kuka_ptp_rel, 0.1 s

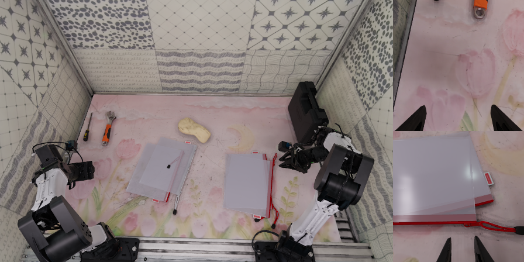R joints -25 111 74 -63 -39 -107, 325 -344 65, 14 63 -77, 98 -22 0, 23. L joints 37 75 44 -32 12 24, 259 451 91, 48 7 -87, 17 -99 1, 74. Camera -122 -17 946, 56 3 -83, 3 -100 -1

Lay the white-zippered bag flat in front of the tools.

R: PTP_REL {A1 -0.03, A2 -0.07, A3 0.00, A4 -0.08, A5 0.01, A6 -0.04}
R: GRIP(24.0)
